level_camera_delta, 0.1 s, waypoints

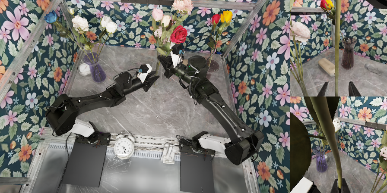R 77 540 481, -73 6 68, 68 1 74, 4. L 62 663 473, 86 3 50, 50 1 -86, 29. Camera 946, 1 89 46, 100 -1 0

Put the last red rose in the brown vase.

R502504500498500499496 L500500499500500501501
